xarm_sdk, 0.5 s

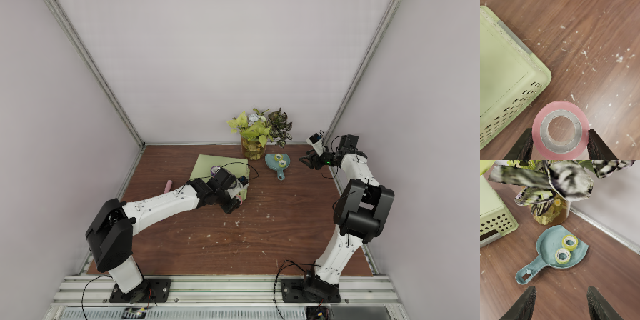R 504 -366 168, 61 58 -54, 69 -73 0, 51. L 307 -29 99, 30 -40 -87, -79 -61 0, 53. Camera -53 -65 796, 65 1 -76, 0 -100 -1
right.set_servo_cartesian([504.4, -366.1, 168.0, -179.7, -57.2, 43.1])
right.set_gripper_position(449)
left.set_servo_cartesian([306.7, -28.9, 98.9, 180.0, -29.9, -52.4])
left.set_gripper_position(464)

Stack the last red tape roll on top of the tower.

right.set_servo_cartesian([504.4, -366.3, 167.8, -179.8, -57.2, 43.1])
right.set_gripper_position(443)
left.set_servo_cartesian([345.0, 38.7, 182.0, 180.1, -30.7, -47.8])
left.set_gripper_position(104)
